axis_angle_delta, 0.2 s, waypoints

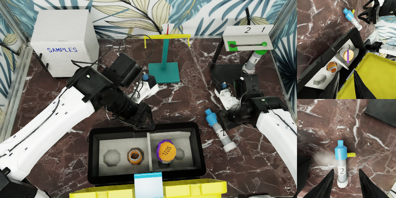R 300 -278 98, 29 4 -96, 37 -93 7, 56. L 230 0 224, -14 -55 -82, -49 -68 54, 33. Camera -3 -2 843, 45 0 -89, -1 -100 0

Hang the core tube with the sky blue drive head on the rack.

right position: -2.1 0.1 -1.7; rotation: -0.28 0.95 0.10 5.2; gripper: 5.6
left rotation: -0.47 0.79 -0.40 0.1; gripper: 3.4
